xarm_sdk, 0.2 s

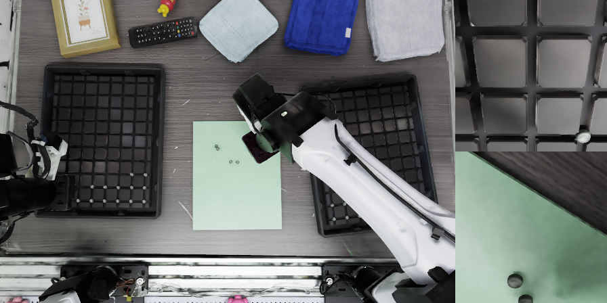R 323 -67 34, -1 0 -100, 54 -84 0, 19. L 213 371 54, 1 0 -100, -1 -100 0, 7. Camera 259 27 609, 7 -1 -100, 1 -100 1
right.set_servo_cartesian([322.9, -67.0, 33.8, -180.0, 0.4, 32.8])
right.set_gripper_position(176)
left.set_servo_cartesian([213.5, 370.8, 53.6, -179.8, -0.3, -0.7])
left.set_gripper_position(64)

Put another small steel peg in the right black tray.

right.set_servo_cartesian([322.0, -64.9, 22.8, -180.2, 0.5, 32.7])
right.set_gripper_position(184)
left.set_servo_cartesian([210.7, 372.0, 37.9, -180.1, 0.8, -0.6])
left.set_gripper_position(0)
